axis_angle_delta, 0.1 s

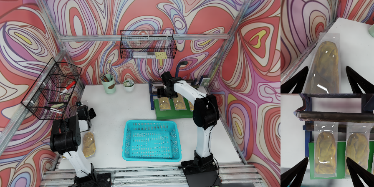R 460 -211 128, 39 -4 -92, -10 -99 0, 92. L 441 399 48, 76 33 -57, 39 -92 0, 92. Camera -142 52 880, 65 -8 -75, -13 -99 -1

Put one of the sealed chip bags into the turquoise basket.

right position: -0.6 0.5 -0.3; rotation: 0.03 0.96 -0.28 1.5; gripper: 9.2
left rotation: -0.41 0.58 -0.70 0.1
